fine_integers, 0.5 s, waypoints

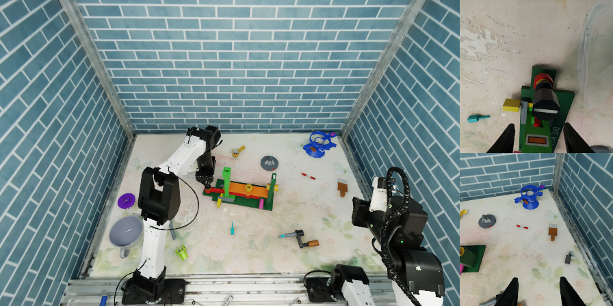R 188 -342 292, 84 -17 -52, -20 -98 1, 42. L 385 143 116, -3 -3 -100, 100 -7 -2, 51. Camera -126 62 903, 64 -1 -77, -1 -100 1
18830,-34201,29157,26400,-2603,14812,4172,38456,14274,11644,22983,21379,-607,5122

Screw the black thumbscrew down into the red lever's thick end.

18844,-34202,29173,26386,-2603,14840,4238,39160,14587,11488,22932,21350,86,4998
